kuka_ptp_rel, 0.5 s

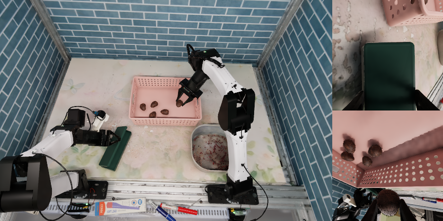R joints 19 130 123 -90 -31 50, 365 -88 138, -27 46 -85, -58 -78 -24, 30. L joints 4 68 25 -30 42 5, 207 204 55, 26 -66 -70, -22 -75 62, 68. Camera -143 -18 877, 53 -1 -85, 3 -100 2

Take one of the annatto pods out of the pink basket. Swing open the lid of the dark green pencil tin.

R: PTP_REL {A1 -0.52, A2 -0.52, A3 -0.56, A4 0.12, A5 -0.18, A6 0.97}
R: GRIP(19.1)
L: PTP_REL {A1 12.65, A2 27.50, A3 9.01, A4 -18.72, A5 16.61, A6 27.71}
L: GRIP(63.0)
